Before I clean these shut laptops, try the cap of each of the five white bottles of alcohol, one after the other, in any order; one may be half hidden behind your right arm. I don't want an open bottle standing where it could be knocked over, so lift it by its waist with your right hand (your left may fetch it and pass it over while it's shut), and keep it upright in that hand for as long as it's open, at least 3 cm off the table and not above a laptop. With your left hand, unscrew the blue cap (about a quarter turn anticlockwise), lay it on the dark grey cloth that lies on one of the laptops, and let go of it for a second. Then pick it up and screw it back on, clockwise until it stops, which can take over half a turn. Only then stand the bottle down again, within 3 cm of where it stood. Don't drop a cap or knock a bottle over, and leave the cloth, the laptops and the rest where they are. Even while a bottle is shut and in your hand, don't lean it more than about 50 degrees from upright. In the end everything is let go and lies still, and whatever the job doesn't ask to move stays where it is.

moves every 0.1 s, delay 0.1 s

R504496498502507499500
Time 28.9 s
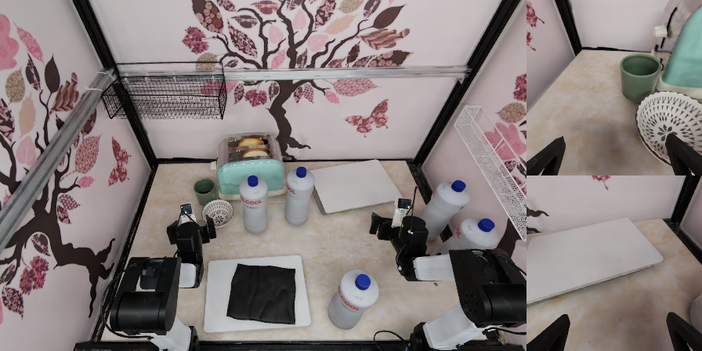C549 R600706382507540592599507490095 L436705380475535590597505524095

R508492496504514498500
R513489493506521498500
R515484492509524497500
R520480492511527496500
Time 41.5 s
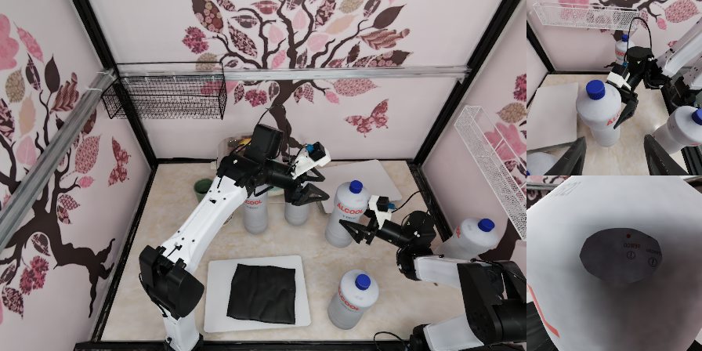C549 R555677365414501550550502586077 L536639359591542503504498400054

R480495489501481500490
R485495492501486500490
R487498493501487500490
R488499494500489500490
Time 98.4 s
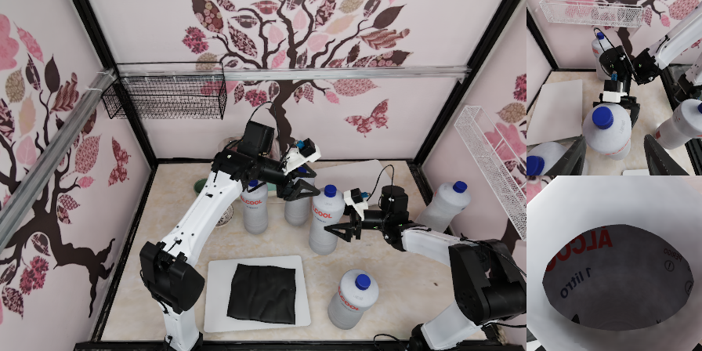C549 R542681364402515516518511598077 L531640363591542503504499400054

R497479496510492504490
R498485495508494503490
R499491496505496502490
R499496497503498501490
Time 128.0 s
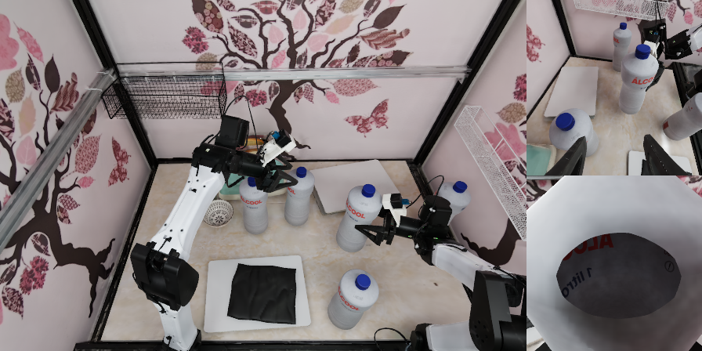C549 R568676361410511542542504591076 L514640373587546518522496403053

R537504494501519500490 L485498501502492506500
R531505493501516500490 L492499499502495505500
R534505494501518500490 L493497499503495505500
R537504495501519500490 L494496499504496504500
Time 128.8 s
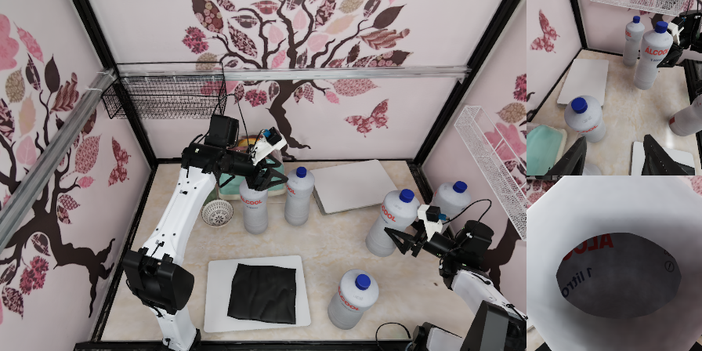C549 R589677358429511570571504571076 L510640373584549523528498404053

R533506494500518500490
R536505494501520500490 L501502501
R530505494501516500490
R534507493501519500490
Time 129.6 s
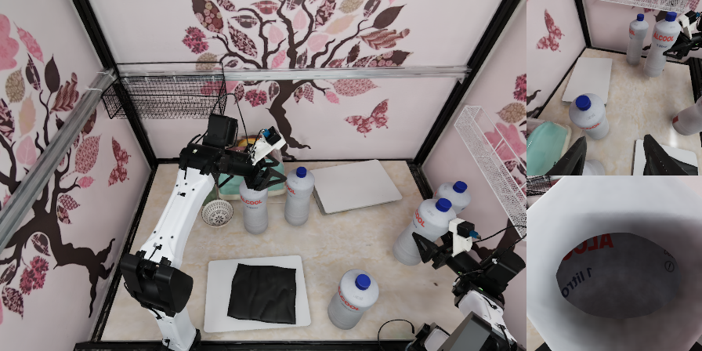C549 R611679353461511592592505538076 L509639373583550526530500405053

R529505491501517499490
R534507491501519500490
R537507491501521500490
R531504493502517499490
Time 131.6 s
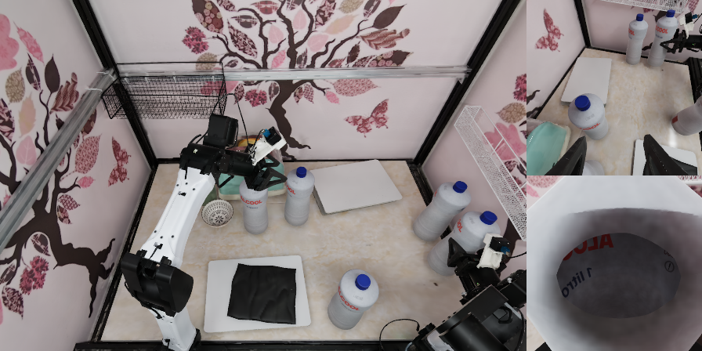C549 R640688349508514599599506491076 L509639373583550525529499404053

R505494498504504495490
R504495498503504496490
R504495499503503496490
R503493499503502495490
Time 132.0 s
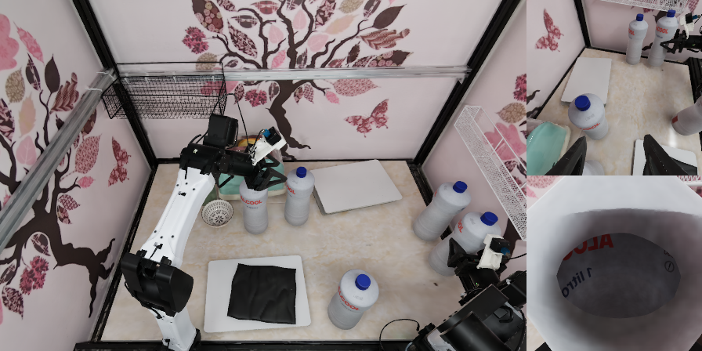C549 R640689348510513599599506489076 L509639373583550525529499404053

R503492500503501495490
R502493500502501496490
R501495500502500497490
R500497500
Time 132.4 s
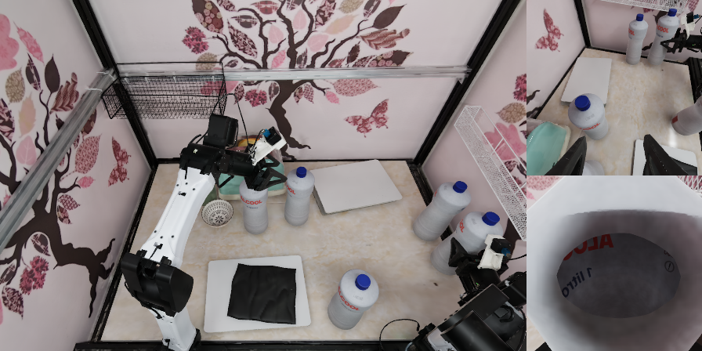C549 R641687348511511599599503488076 L509639373583550525529499404053

hold
hold
R499502500
R499502500
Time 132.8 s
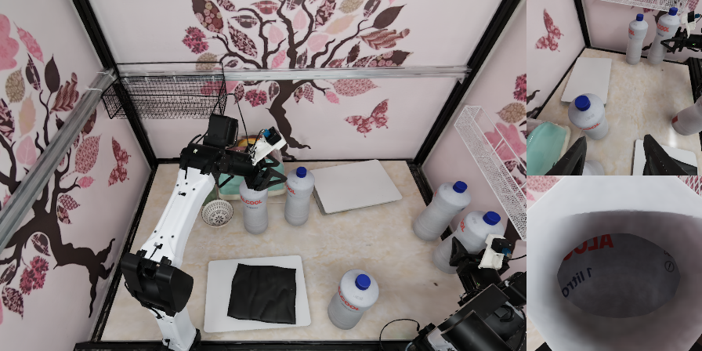C549 R641687348512510599599502488076 L509639373583550525529499404053

R499502500
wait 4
R499507500
R499512500
R499512500
R499508500
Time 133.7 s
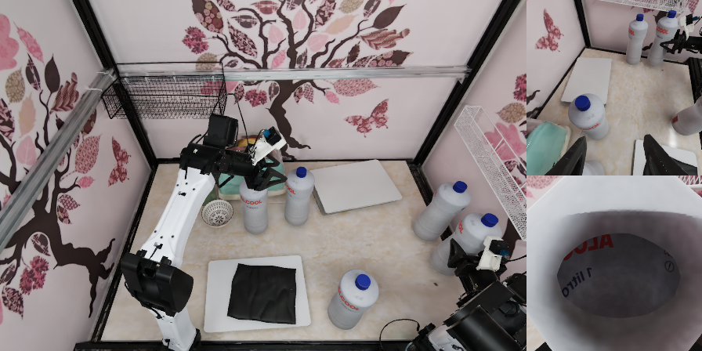C549 R641690348511511599599504488076 L509639374583550525529499404053

R500502501502500497490
R500502501502500496490
R500503501501500497490
R500503501
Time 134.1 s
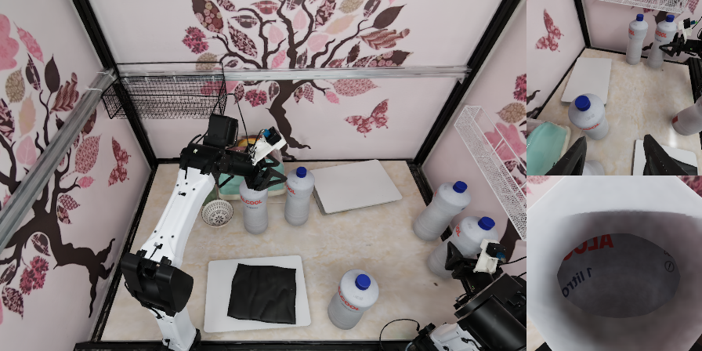C549 R641694348511512599599505488076 L509639374583550525529499404053

R500504501501500497490
R500505500501500497490
R499504500
R499503500
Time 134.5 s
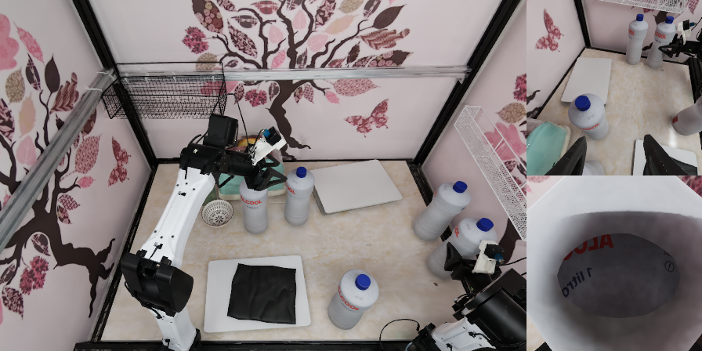C549 R641695348511510599599502488076 L509639374583550525529499404053

R498503500
R499503500
R499503500
R499503500
R500503500
R500503499
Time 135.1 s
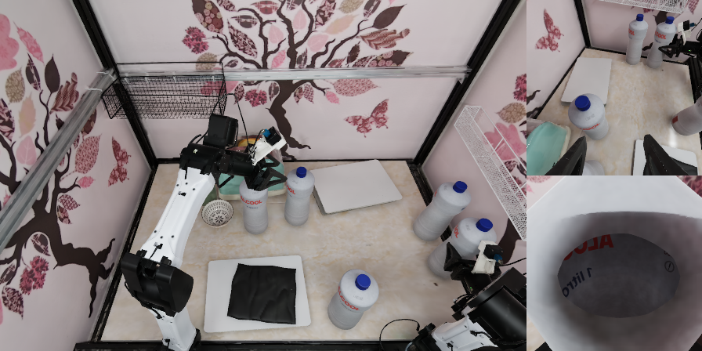C549 R641695348511510599599502488076 L509639374583550525529499404053

R500503499
R500503499
R500503500
R501503500
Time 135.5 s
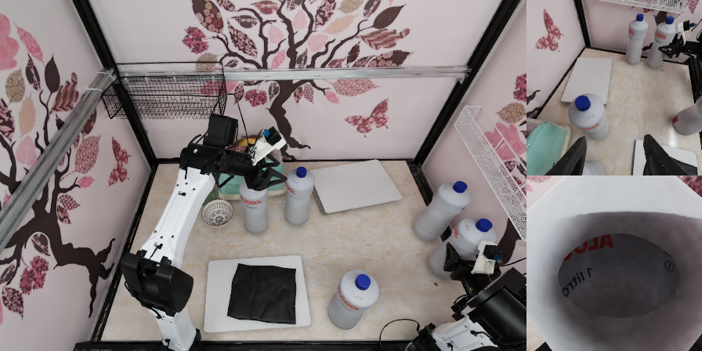C549 R641695348511510599599501488076 L509639374583550525529499404053

R501503500
R501503500499501501519
R501502500499501501519
R500502500499500501517
R499507500498500504500
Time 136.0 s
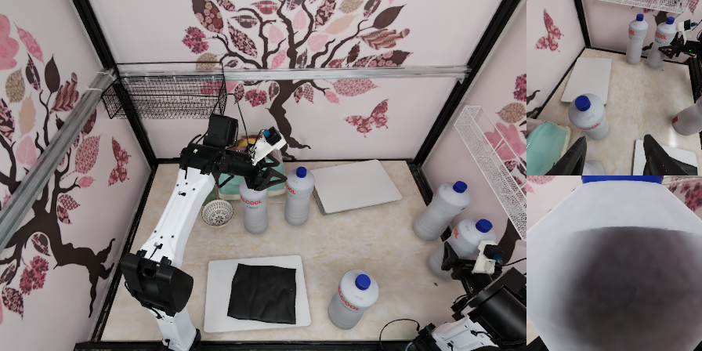C549 R641693348512507599599498488094 L509639374583550525529499404053

R499508500498500505500
R499508499498500505500
R499509499498500505500
R499511500498500505500
R499511500498500504500
R499508499499500503500
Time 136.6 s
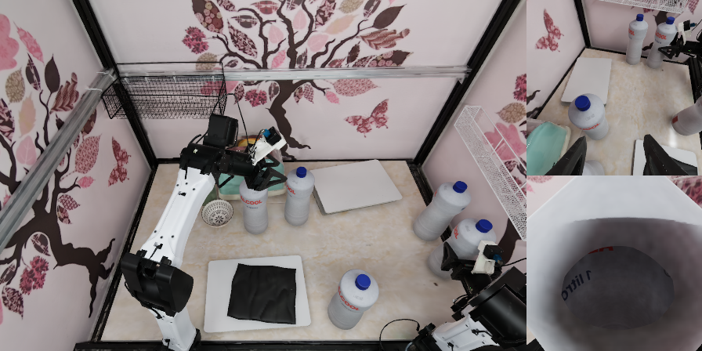C549 R641695348512509599599501488094 L509639374583550525529499404053

R498504497499499502500
R496504495499498502500
R496505492498498502500
R495505491498498502500
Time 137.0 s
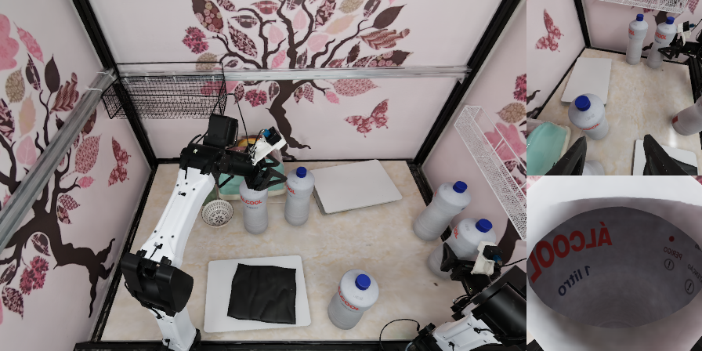C549 R642696348512510599599501488094 L509639374583550525529499404053

R494504489498497502500
R492504489498496502500
R492504488498496502500
R491505487498495502500
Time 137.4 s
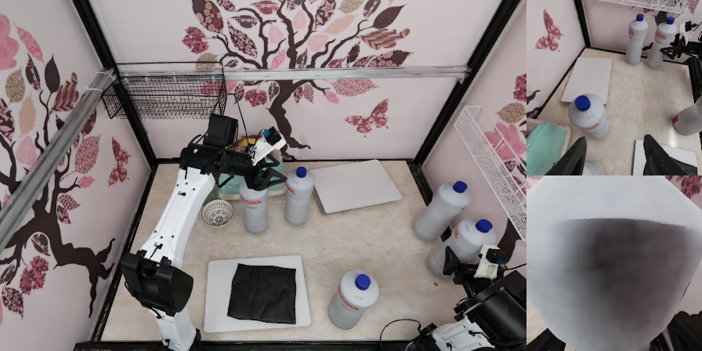C549 R642695345511511599599501488094 L509639374583550525529499404053

R490505486498495502500
R489506485498495503500
R488504485499495503500
R488505484499495503500
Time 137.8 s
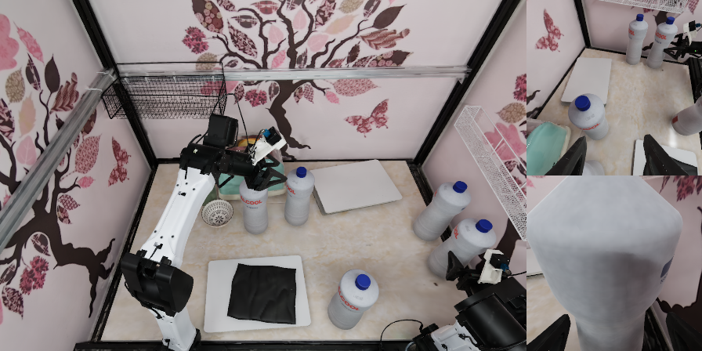C549 R642695340511512599599501489094 L509639374583550525529499404053

R488503482500495504500
R488501481501496504500
R489494477502498503500
R490488475503499502500
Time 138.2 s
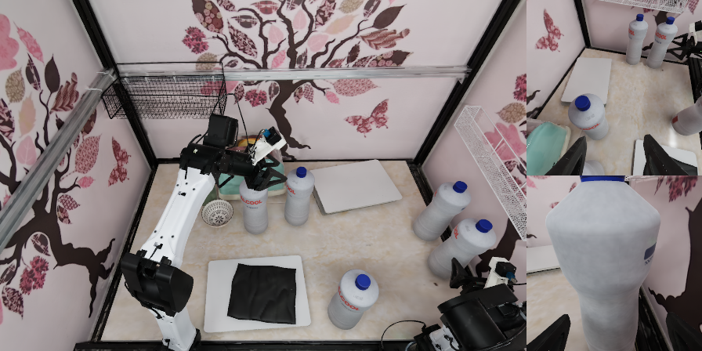C549 R642694334512512599599501488094 L509639374583550525529499404053

R480487478504496502500
R469488484505493503500
R457494494505487505500
R449499501504484506500
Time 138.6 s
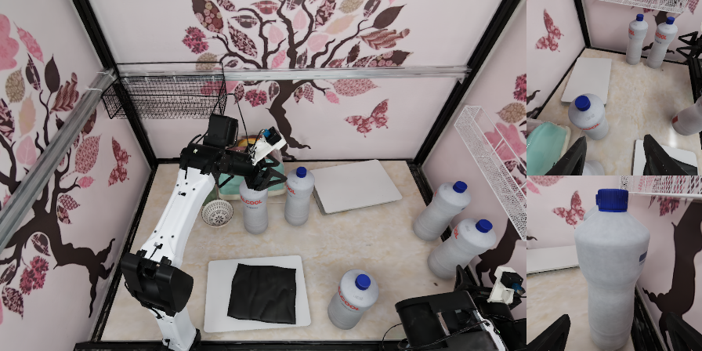C549 R637688328513508599599495488094 L509639374583550525529499404053

R450504505504483507500
R448504507503481507500
R447504509502480507500
R449503509502480506500
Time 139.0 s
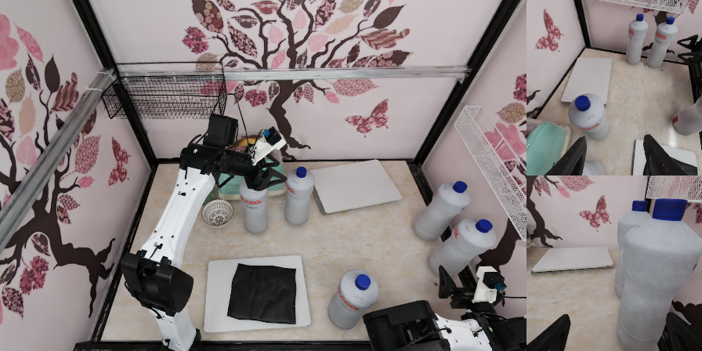C549 R623689330496508600600497504094 L509639374583550525529499404053

R451500510500478505500
R452499511499476505500
R465498508499482504500
R469495510499483502500
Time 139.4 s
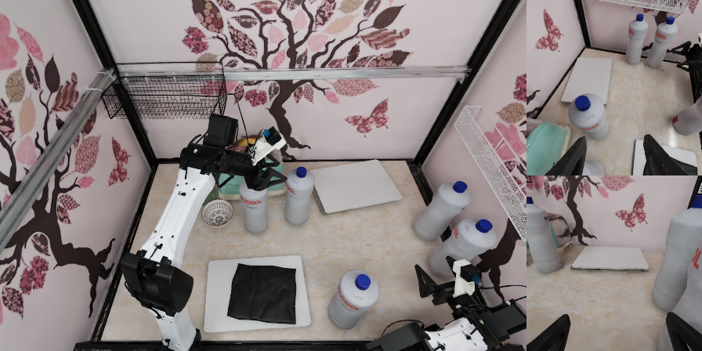C549 R608690334470508595595500530094 L509639374583550525529499404053

R470494513498482501500
R464493520497478500500
R466494524496479501500
R480494520497487500500
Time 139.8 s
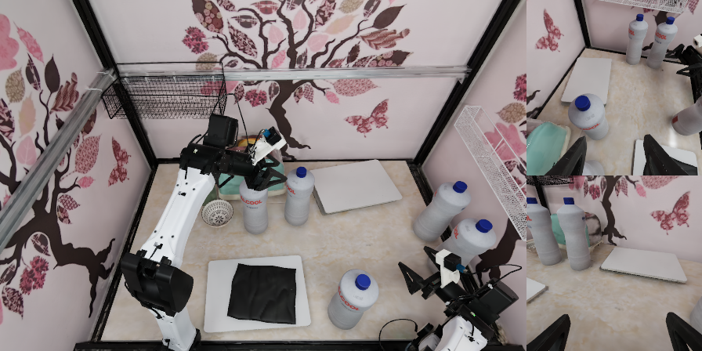C549 R596689338448511584585502553094 L509639374583550525529499404053

R483490523500490498500
R482486527502490497500
R476485530503487497500
R476485534503488498500
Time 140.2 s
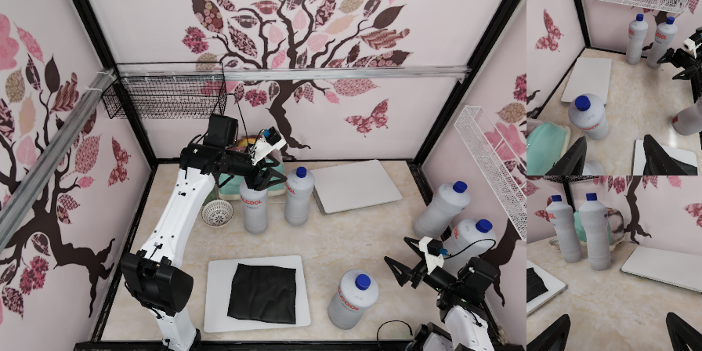C549 R587689345434515574575506566094 L509639374583550525529499404053

R477484536505490498500
R475484536506489498500
R483485528507493498500
R483486529507494499500
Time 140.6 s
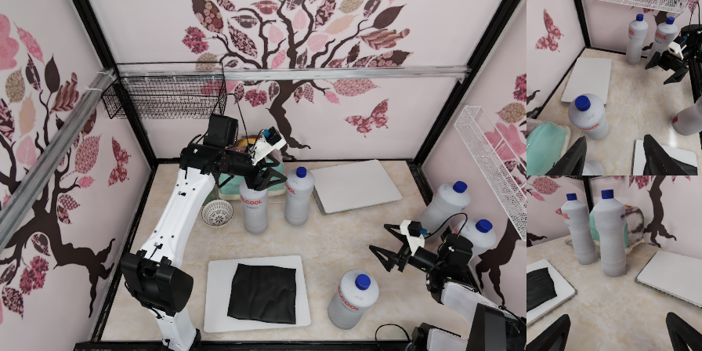C549 R578689355424516563564506576094 L509639374583550525529499404053

R479489529507493500500
R472491534505490501500
R480491527505493501500
R480489527506494502500
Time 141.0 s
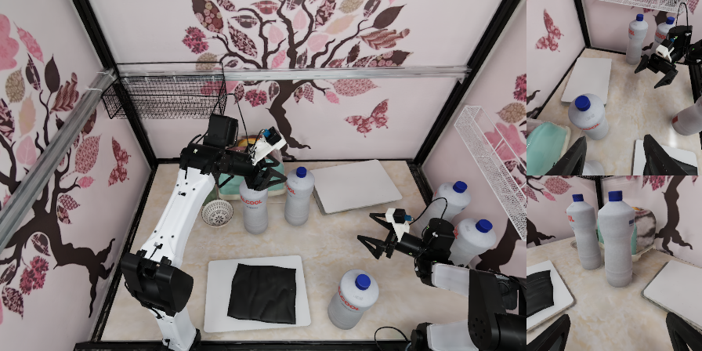C549 R570689364418514555556505582094 L509639374583550525529499404053

R477492527506493503500
R470495532505491503500
R478495526505494503500
R478493525505494503500
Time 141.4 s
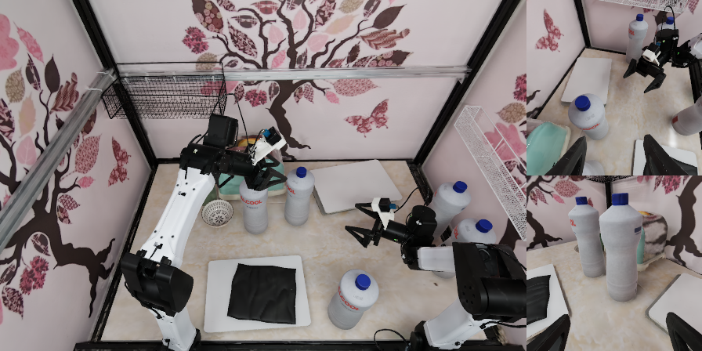C549 R562689372413511548549505587094 L509639374583550525529499404053

R476495526505493504500
R472498529504492504500
R477499523503493504500
R481498518503495503500
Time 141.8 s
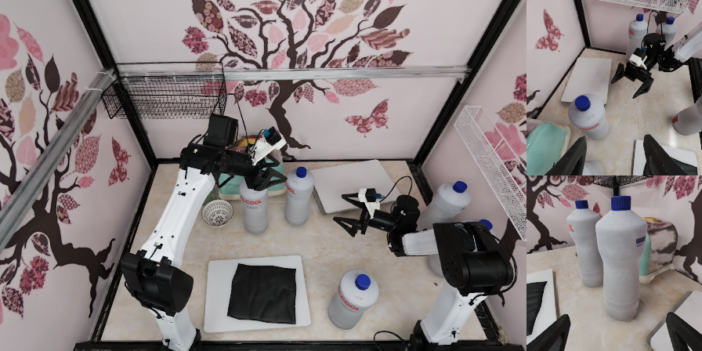C549 R554690380409507542542504591094 L509639374583550525529499404053

R484497515503495503500
R485498514503495503500
R487501512502496503500
R489501508501496503500
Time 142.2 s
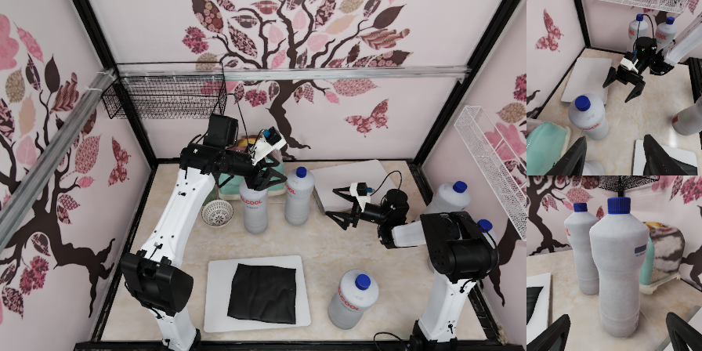C549 R549690385408504538538502592094 L509639374583550525529499404053

R491500506501497502500
R492499506501497502500
R492499505501497502500
R492501506501497502500
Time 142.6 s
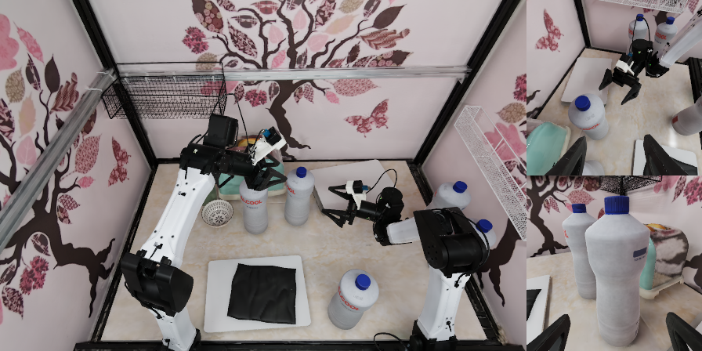C549 R547690388407502536536502593094 L509639374583550525529499404053

R492502505500497502500
R494501503500497501500
R497500501
R498500499
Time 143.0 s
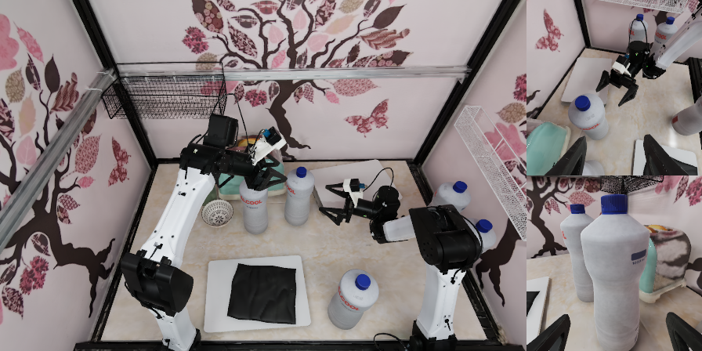C549 R545690389406502535535502594094 L509639374583550525529499404053

R498501499
R499501499
R498501499
R499502499
R499502499
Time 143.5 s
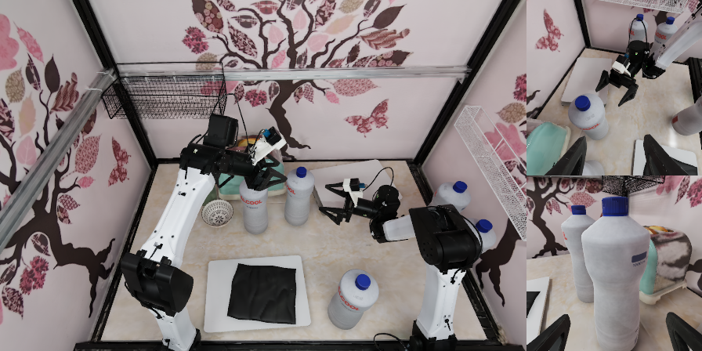C549 R545690389406501534534502594094 L509639374583550525529499404053

hold
hold
hold
hold
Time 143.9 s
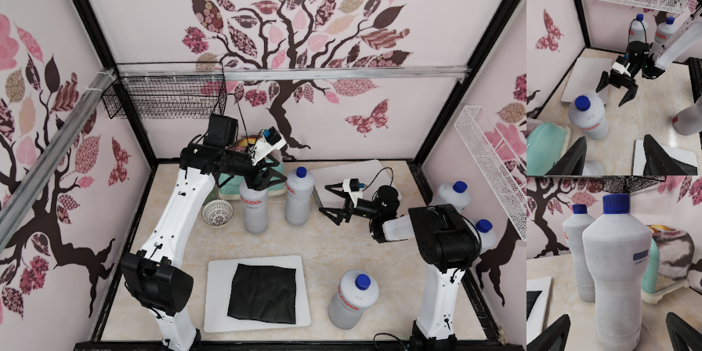C549 R545690389406501534534503594094 L509639374583550525529499404053

hold
hold
R488505507500495500500
R476510514500490500500
R474512515500489500500
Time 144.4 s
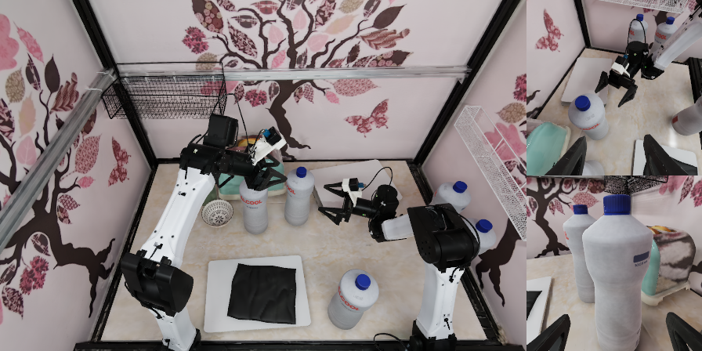C549 R542691391405500530530501595094 L509639374583550525529499404053

R473512510498489499500
R476510506496489499500
R482507504497492499500
R484507502497493499500
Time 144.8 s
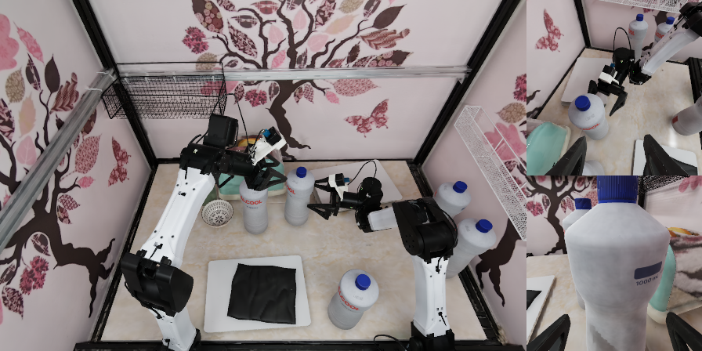C549 R533692395402500518518499598094 L509639374583550525529499404053

R486509500496494499500
R489507502496495499500
R489506501496496499500
R491506500496497499500
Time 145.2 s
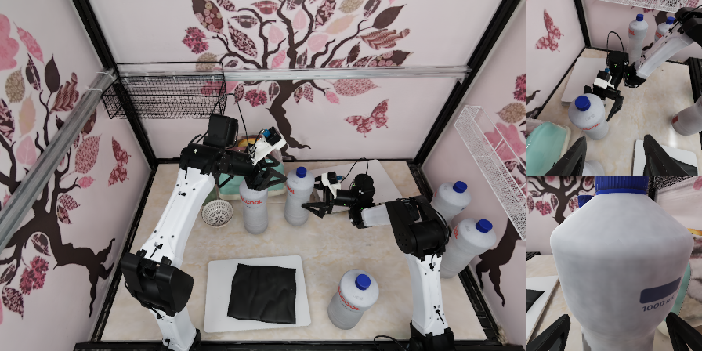C549 R529693396401500513513500599094 L509639374583550525529499404053

R491506501497497499500
R493506501497498499500
R493506501496498499500
R493506501496498499500
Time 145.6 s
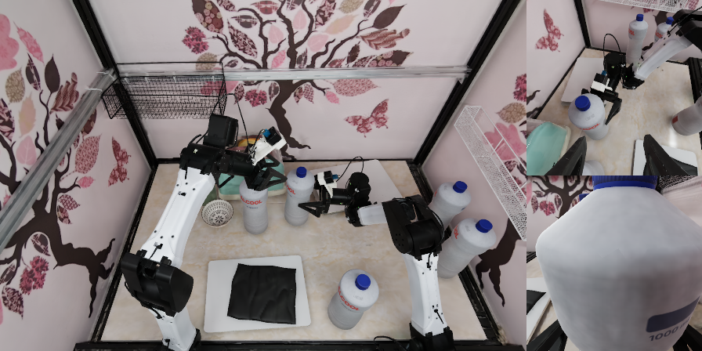C549 R526693396401500510510500599094 L509639374583550525529499404053

R492505501497498499500
R494506501497498499500
R497506500496499499500
R500506500496500499500
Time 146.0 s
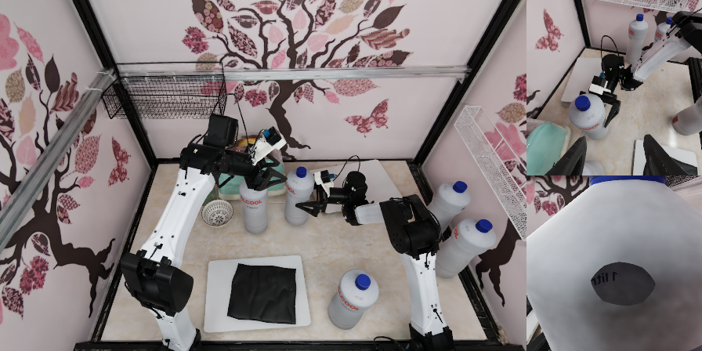C549 R524693396400500508508499600094 L509639374583550525529499404053

R501506500496500499500
R501505500497500499500
R501505500497500499500
R501505501497500499500
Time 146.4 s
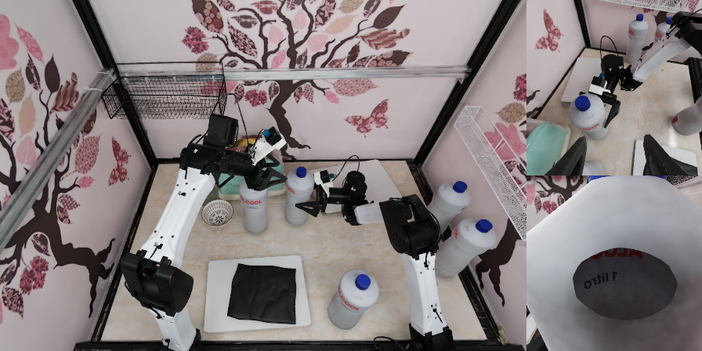C549 R524694396400500508508501600094 L509639374583550525529499404053

R501504501
R501503501
hold
hold
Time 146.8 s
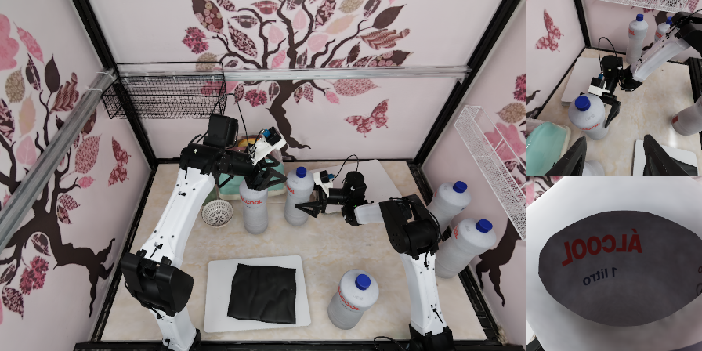C549 R524695396400501507507503600094 L509639374583550525529499404053

hold
R501500501500500500460
R500500500500500500460
R500500499500500500460
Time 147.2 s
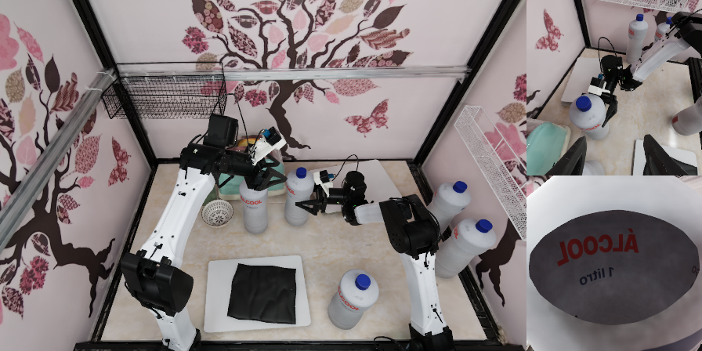C549 R524695396400501507507503600078 L509639374583550525529499404053

R500500500501500500460
R500500500501500500460
R500484500505500501490
R500469501509500502490
R500449500513500503490
R500430498516500504490
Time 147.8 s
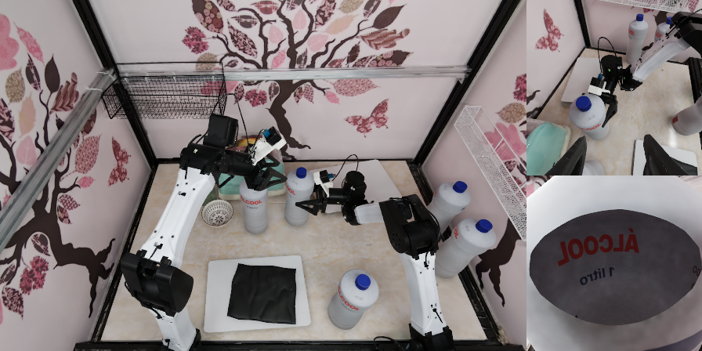C549 R524695396400501507507503600078 L509639374583550525529499404053

R496428483512496503490
R496430483513497504490
R494431472512494504490
R491438466510491503490
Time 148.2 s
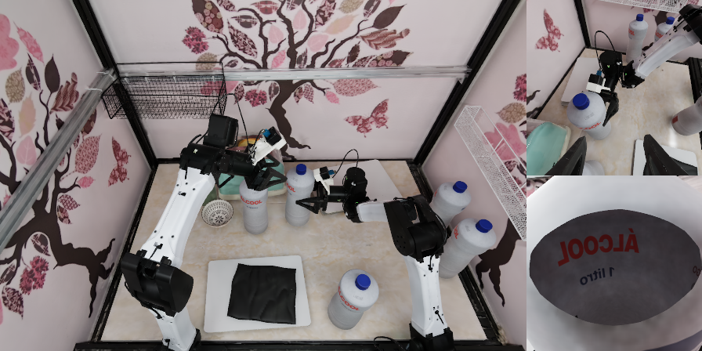C549 R524689394400502506507507600078 L509639374583550525529499404053

R491446462509490503490
R491449464510490503490
R493451468512491504490
R495451473513493504490
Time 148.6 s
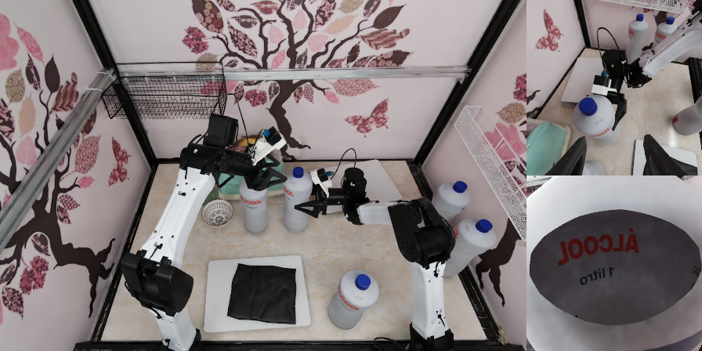C549 R521687385400504499499514599078 L509639374583550525529499404053

R496451477514494505490
R497450479515494505490
R496450480516494506490
R496450479516494506490
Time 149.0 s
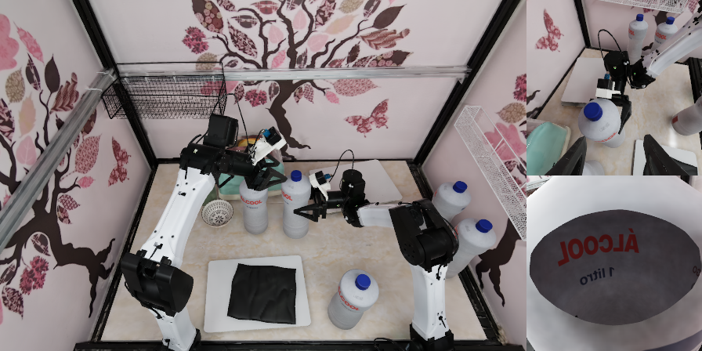C549 R520687382400505496497517598078 L509639374583550525529499404053

R497451478516493506490
R497450480516493506490
R498450483517494506490
R499450486516495506490
